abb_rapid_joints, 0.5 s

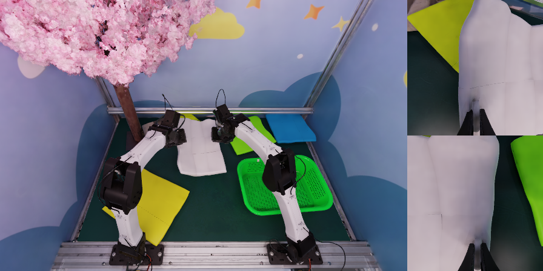R joints 30 133 129 -57 -1 27, 486 -21 118, 38 23 -90, 9 -97 -22, 9. L joints -16 108 89 -37 0 -27, 466 167 139, 54 -15 -83, 10 -97 24, 9. Camera -120 54 879, 64 -1 -77, 0 -100 1
T_ROB_R: MoveAbsJ [30.0,133.4,128.7,-57.5,-0.9,27.4], vmax, fine, tool0;
T_ROB_R: g_MoveTo 9.1;
T_ROB_L: MoveAbsJ [-16.1,108.2,88.6,-36.8,-0.4,-26.6], vmax, fine, tool0;
T_ROB_L: g_MoveTo 9.1;

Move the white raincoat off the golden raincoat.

T_ROB_R: MoveAbsJ [28.1,138.1,123.7,-48.3,-0.5,17.2], vmax, fine, tool0;
T_ROB_R: g_MoveTo 0.0;
T_ROB_L: MoveAbsJ [-18.5,116.0,83.3,-29.5,-8.0,-31.5], vmax, fine, tool0;
T_ROB_L: g_MoveTo 0.0;
